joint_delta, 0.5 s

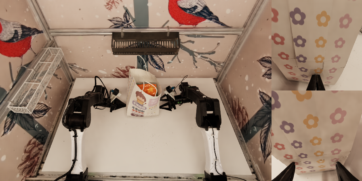R joints 4 148 116 -55 -74 -74, 479 -110 58, -6 96 -28, 97 0 -23, 72. L joints -1 138 97 -34 74 62, 465 129 54, 3 -96 -29, -97 -11 23, 3. Camera -120 22 909, 64 3 -77, 2 -100 -2

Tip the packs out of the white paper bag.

R528416383621487525499 L464441452542531522501
